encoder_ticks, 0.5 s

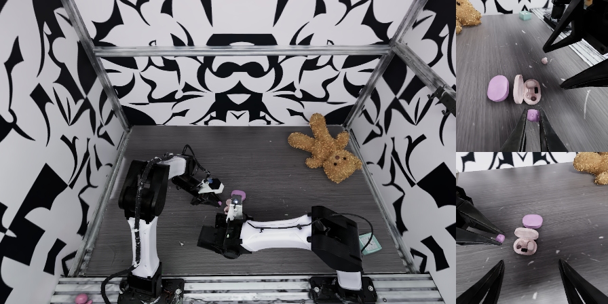R joints 76 115 76 -43 52 80, 222 36 86, 78 -11 -62, -15 -99 0, 79. L joints -13 119 74 -58 56 104, 287 99 59, -31 -78 -54, -94 34 5, 19. Camera -115 73 879, 62 -1 -78, -1 -100 1
2917,3353,2914,1562,2642,2958,79,1904,3404,2887,1393,2689,3228,19

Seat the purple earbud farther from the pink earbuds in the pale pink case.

2923,3365,2922,1508,2696,3002,80,1904,3408,2872,1397,2736,3267,16
